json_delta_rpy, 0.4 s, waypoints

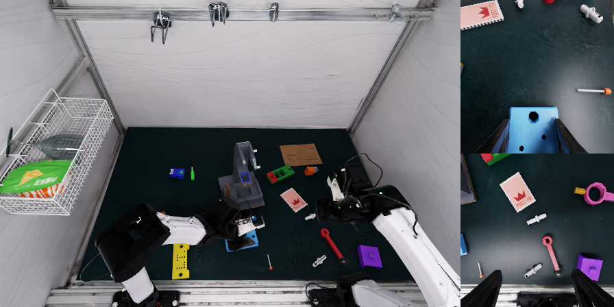R 214 -270 180, 33 0 -94, 1 -100 0, 80. L 203 -24 31, 12 -70 -70, -99 -17 0, 53. Camera -121 56 877, 64 -1 -77, -1 -100 1

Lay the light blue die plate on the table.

{"right": {"position": {"x": 0.7, "y": 0.2, "z": 0.2}, "rotation": {"roll": 0.0, "pitch": -0.1, "yaw": 0.0}, "grip": 0.86}, "left": {"position": {"x": -1.3, "y": 0.1, "z": -5.4}, "rotation": {"roll": -0.1, "pitch": 0.3, "yaw": 0.0}, "grip": 0.43}}
